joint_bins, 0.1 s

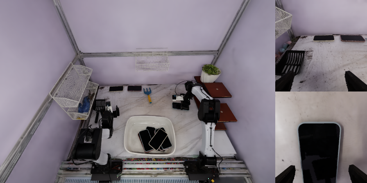R joints -2 136 116 -66 -10 -82, 477 -291 39, 7 16 -98, 98 -17 4, 88. L joints -1 86 21 52 -7 2, 392 315 133, 96 11 -24, 9 -99 -6, 89. Camera -130 83 911, 66 2 -75, 0 -100 -2

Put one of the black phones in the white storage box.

128 132 130 127 128 128 255 128 128 128 128 128 128 255
